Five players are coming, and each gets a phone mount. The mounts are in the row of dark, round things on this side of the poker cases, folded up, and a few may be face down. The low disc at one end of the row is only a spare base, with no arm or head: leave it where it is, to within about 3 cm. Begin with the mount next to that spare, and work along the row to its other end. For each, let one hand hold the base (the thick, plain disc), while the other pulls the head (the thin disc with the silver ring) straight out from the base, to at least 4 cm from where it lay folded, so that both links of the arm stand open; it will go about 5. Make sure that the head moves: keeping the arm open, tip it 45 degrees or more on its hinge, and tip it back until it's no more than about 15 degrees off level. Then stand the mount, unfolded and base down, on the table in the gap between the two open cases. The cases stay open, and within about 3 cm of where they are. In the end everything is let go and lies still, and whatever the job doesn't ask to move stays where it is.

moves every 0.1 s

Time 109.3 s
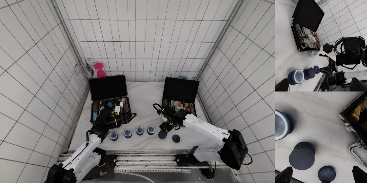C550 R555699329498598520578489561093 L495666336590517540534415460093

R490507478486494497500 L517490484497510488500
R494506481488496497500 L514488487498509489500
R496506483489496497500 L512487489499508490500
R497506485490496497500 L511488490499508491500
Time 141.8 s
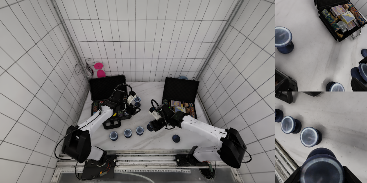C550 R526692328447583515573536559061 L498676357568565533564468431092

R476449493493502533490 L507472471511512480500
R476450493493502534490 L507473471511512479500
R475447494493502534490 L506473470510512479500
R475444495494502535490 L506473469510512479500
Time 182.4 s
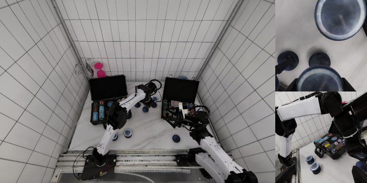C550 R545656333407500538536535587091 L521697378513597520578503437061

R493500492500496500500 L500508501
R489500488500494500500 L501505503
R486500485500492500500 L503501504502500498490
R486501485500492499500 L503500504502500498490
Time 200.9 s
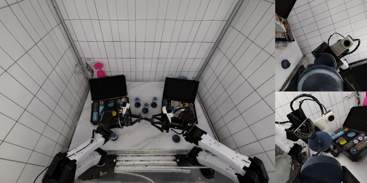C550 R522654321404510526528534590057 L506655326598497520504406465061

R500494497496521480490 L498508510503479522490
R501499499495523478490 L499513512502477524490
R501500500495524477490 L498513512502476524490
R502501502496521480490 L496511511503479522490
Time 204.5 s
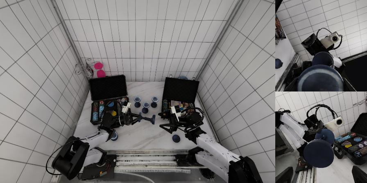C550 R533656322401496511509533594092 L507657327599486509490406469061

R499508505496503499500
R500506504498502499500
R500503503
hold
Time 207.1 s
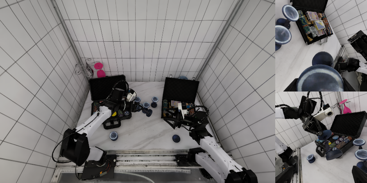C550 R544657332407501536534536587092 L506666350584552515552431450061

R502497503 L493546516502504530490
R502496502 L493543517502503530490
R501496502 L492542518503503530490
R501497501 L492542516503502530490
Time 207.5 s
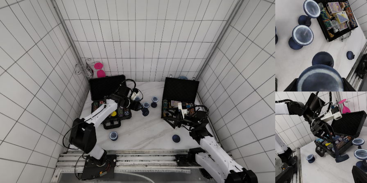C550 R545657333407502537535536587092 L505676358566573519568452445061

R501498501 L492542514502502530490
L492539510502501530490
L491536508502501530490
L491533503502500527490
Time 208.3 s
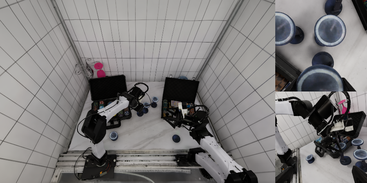C550 R545657333407501537535536586092 L504689364528592527580494440061

L494518496497500511490
L495518495497500511490
L496520495498500512490
L496521493497500512490
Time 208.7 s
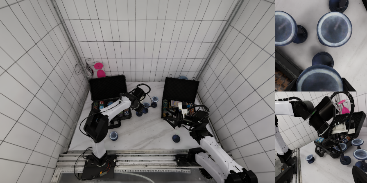C550 R545657333407501537535536586092 L504691365520593530580502440061

L495519493497500509490
L495515494496499507490
L495513494496499505490
L496512493495499504490
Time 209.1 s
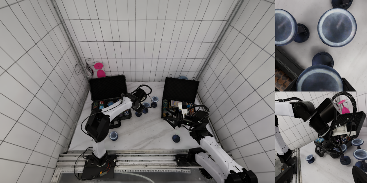C550 R545657333407501537535536586092 L503692365516594531580506440061

L497513493495500503490
L497513492495500503490
L498511493495500503490
L498508494496500502490
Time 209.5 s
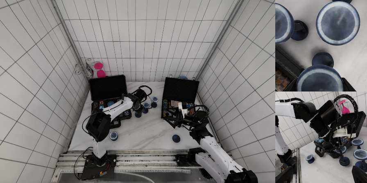C550 R545657333407501537535536586092 L503695364514595528580506440061

L498505496
L499501498
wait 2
R498499498500499500500 L500503500
R497499496500498500500 L500506500
R492499492500495500500 L500509500
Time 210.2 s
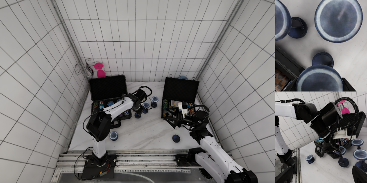C550 R545656333407501537535535587092 L502695363513595527580506440061

R489500488500493500500 L500512500
R485501485500492500500 L499511500
R484501483500491500500 L500509500
R484501483500491500500 L500506501500499499518
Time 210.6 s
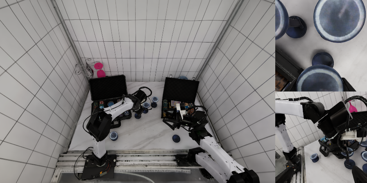C550 R541656329405501530528535589092 L502697363513595527580506440061

R485502483499492500500 L500506500500499500518
R485503484499492500500 L499497499500499500517
R485503484499492500500 L498489497
R488503488499494500500 L494481492
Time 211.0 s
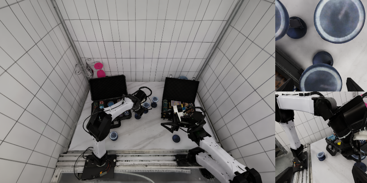C550 R536656323402501521520534592092 L502696363513595527580506440078

R491503492498495500500 L491473489499498500500
R495504497 L482478480500496499514
R497503498 L474483472500495498514
R498502498 L472492471500495498508
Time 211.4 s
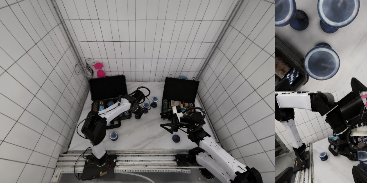C550 R535655322402500518517534593092 L498691357513595527581505442091

R498503498 L470499471499494499500
R498503498 L470503472499494499500
R498503498 L467505471499493499500
R498503498 L467503470500493498500
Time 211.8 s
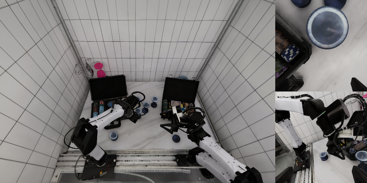C550 R535655322402500518517534593092 L488693347511596525584504445092

R499503499 L467502471501493497500
R499503500 L468503471501493497500
R500503500 L468504471501494498500
R500503500 L468505470500494498500
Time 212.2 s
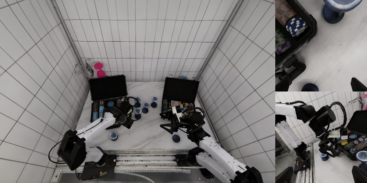C550 R535655322401500517516534593092 L478694337512595527587504450092

R500503500 L468506470500494499500
R500503500 L467506468499494499500
R500503500 L466508466498494499500
L466509465497494500500
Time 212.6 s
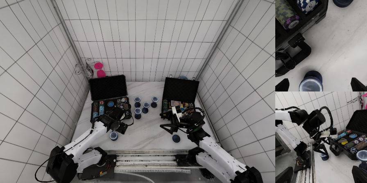C550 R535656321401500517516535592092 L468695328512595530590503456092

L468511466496495500500
L473512469496496500500
L477513473496497501500
L481512477496498501500
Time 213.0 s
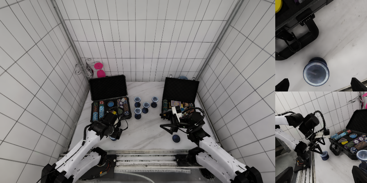C550 R535656321401500517516535592092 L460697321511595530593501462092

L484511480496499501500
L489508485497500501500
L492509487497501501500
L493510489497501500500
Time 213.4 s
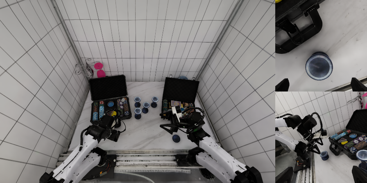C550 R535656322402500517516535592092 L457698318511594531593501464092

L492512490497500500500
L493512490
L494511491
L495509492
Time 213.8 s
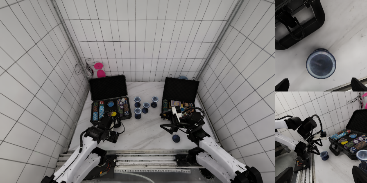C550 R535656322402500517516535592092 L454701316511595529594501465092

L497507494
L499506496
L500505496
L500505496
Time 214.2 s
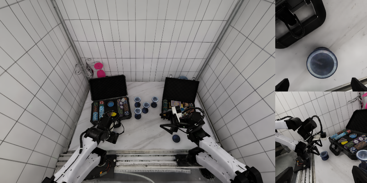C550 R535656322402500517516535592092 L454702315510595529594501465092

L500504497
L499504497
L499503497
L500502498
hold
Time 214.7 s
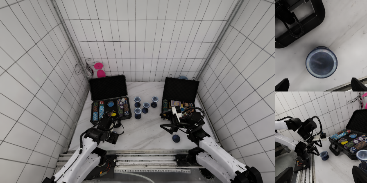C550 R535656322402500517516535592092 L454703315511595528593500464092

hold
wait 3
L502507503
L504514506
L506524509
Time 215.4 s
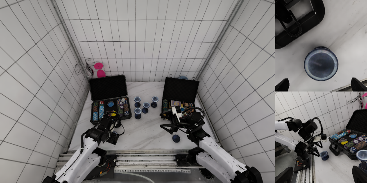C550 R535656322402500517516535592092 L454706315511596527593500463092

L507528513
L506523514
L506515515504498499500
L505504514505498499500
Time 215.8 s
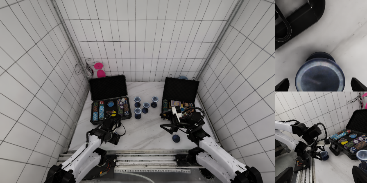C550 R535656322402500517516535592092 L455714316510596525593500463092

L504500511504498499500
L503499507
L502499504
L501500502
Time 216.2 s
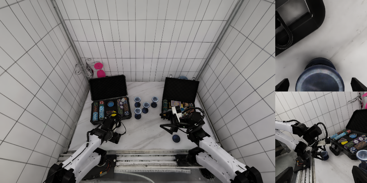C550 R535656322402500517516535592092 L456714318511595528593499464092

hold
L500500501500499501460
L500500501500499501460
L499499501500499501460
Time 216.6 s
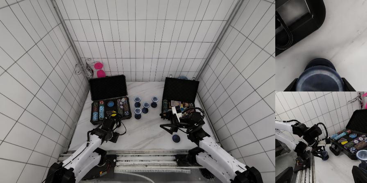C550 R535656322402500517516535592092 L456714318511595528593500464061

L500499501500500500460
L500499500500500500460
L500499500500500500460
L500495500
L500491500500500499490
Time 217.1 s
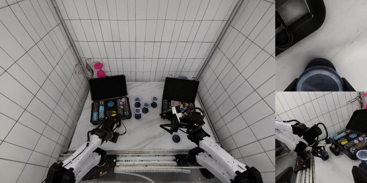C550 R535656322402500517516535592092 L456714318510596528594500465061

L501476500500501493490
L502461501500501487490
L503462502500502487490
L509460499500505483490
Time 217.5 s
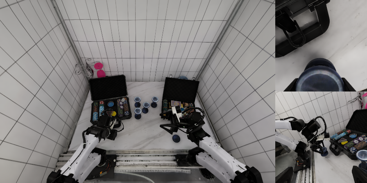C550 R535656322402500517516535592092 L455705320517594529595492469061

L513461494497508480490
L512466493497507481490
L523465496499508479490
L534466495499509476490
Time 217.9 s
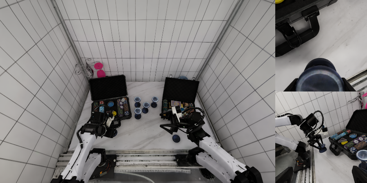C550 R535656322402500517516535592092 L457696320533591527592476468061

L532471496499508479490
L537470500500506479490
L542470501500505479490
L548468503500504477490
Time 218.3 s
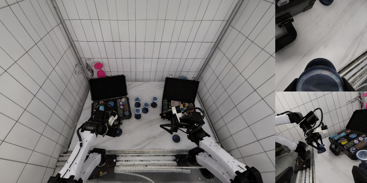C550 R535656322402500517516535592092 L465691319547585522585462464061

L536472506502502481490
L536471508502500481490
L540469509502500480490
L547465509502501478490
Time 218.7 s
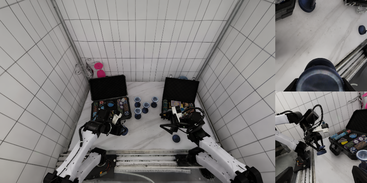C550 R535656322402500517516535592092 L475686319559578520579450464061

L540467510503501481490
L540466512503500480490
L542464512503500479490
L548461512503501477490
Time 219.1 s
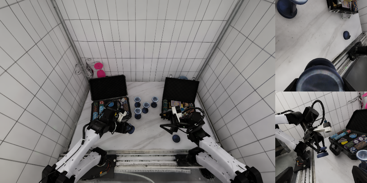C550 R535656322402500517516535592092 L488682321571569517570437466061

L540464510504501480490
L540463511504500479490
L541462510503500478490
L546461510503501477490
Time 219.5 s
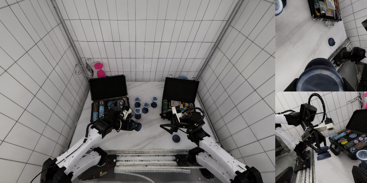C550 R535656322402500517516535592092 L500675323580557517559427467061

L535468508503502481490
L533467508503502479490
L530466506504502479490
L531465505504502478490
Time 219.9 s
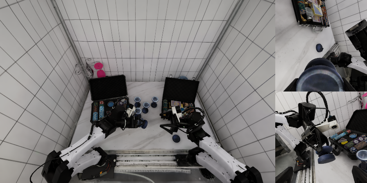C550 R535656322402500517516535592092 L509671325587545517548418469061

L526467503504503481490
L522467503505502480490
L518469502505502480490
L516472501505503481490
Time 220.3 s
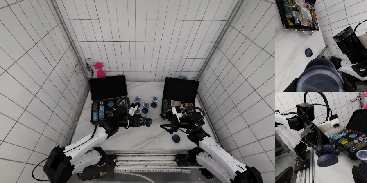C550 R535656322402500517516535592092 L515667326593534517537412470061

L514472501505503483490
L513471500506503484490
L511472498507503486490
L509473498506504482490
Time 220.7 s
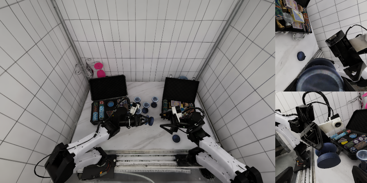C550 R535656322402500517516535592092 L518664326596524517528409471061

L508474499506504478490
L507475498505504477490
L504472498506503475490
L502466497508503472490
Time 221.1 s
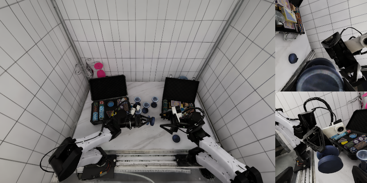C550 R535656322402500517516535592092 L520666326598511516515404475061

L500466497509502476490
L499466496510502481490
L498464496511502485490
L497469496511502489490
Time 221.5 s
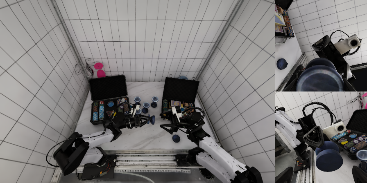C550 R535656322402500517516535592092 L521662327599498515502403474061

L498479496509502492490
L498484496507502494490
L498487497506501495490
L498491498504500497490
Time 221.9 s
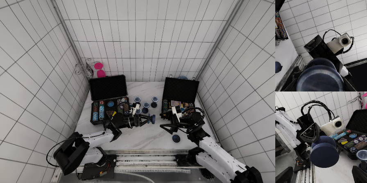C550 R535656322402500517516535592092 L521658326599492513496405469061

L499496499503500499490
L499498500
hold
hold
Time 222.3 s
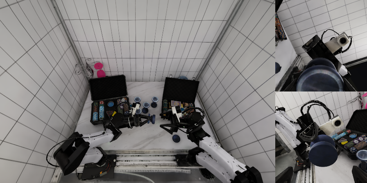C550 R535656322402500517516535592092 L521658325599491513495405468061

hold
R493501501
R486502502
R476502505
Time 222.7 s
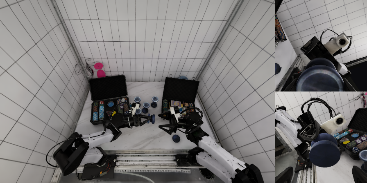C550 R532657321401501515514536592092 L521657325599490513495406467061

R472501509
R476496510503504501500 L500502501
R483489512505505502500
R492483511506505503500
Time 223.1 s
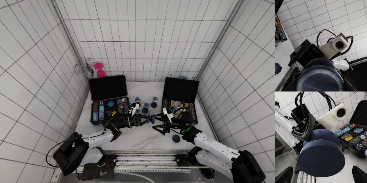C550 R524662322401504515515539591092 L520657326599491513496406467061

R496482509506504503500
R498486506505503502500
R499489504504502502500
R499489503504501502500
